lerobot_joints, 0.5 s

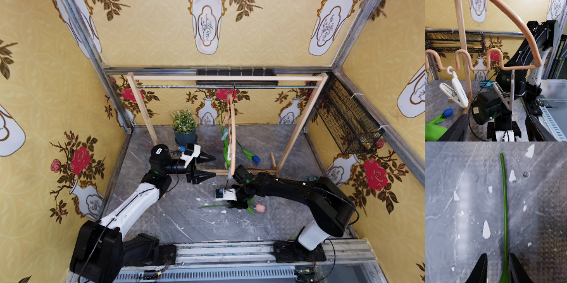R joints 44 94 51 -29 -21 -44, 196 -31 48, -3 45 -89, 100 3 -2, 24. L joints -20 70 42 29 71 -4, 230 52 320, -2 -100 1, -100 2 4, 65. Camera -129 62 894, 64 -2 -77, -2 -100 1
{"right_j1.pos": 44.5, "right_j2.pos": 94.3, "right_j3.pos": 51.2, "right_j4.pos": -28.8, "right_j5.pos": -21.3, "right_j6.pos": -43.9, "right_grip.pos": 26, "left_j1.pos": -20.1, "left_j2.pos": 69.9, "left_j3.pos": 42.4, "left_j4.pos": 29.1, "left_j5.pos": 71.1, "left_j6.pos": -3.9, "left_grip.pos": 71}

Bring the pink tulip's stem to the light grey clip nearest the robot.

{"right_j1.pos": 44.6, "right_j2.pos": 99.5, "right_j3.pos": 48.2, "right_j4.pos": -19.3, "right_j5.pos": -19.3, "right_j6.pos": -40.7, "right_grip.pos": 26, "left_j1.pos": -20.1, "left_j2.pos": 69.9, "left_j3.pos": 42.4, "left_j4.pos": 29.1, "left_j5.pos": 71.1, "left_j6.pos": -3.9, "left_grip.pos": 72}
